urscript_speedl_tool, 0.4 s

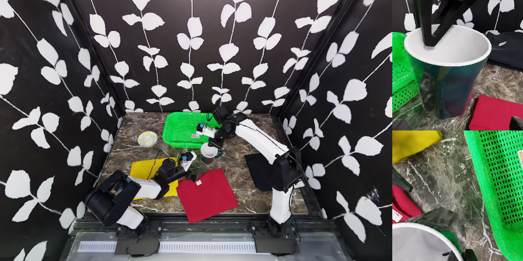R 82 696 479, -40 91 13, 34 2 94, 8. L 19 741 395, 81 21 54, 56 0 -83, 91. Camera 880, 1 77 63, 100 -1 0

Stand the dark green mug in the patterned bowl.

speedl(in_tool([-0.001, 0.001, 0.000, 0.00, 0.00, 0.00]), a=5) # right
rq_move(255) # right
speedl(in_tool([-0.001, -0.002, 0.124, 0.01, 0.05, 0.04]), a=5) # left
rq_move(1) # left
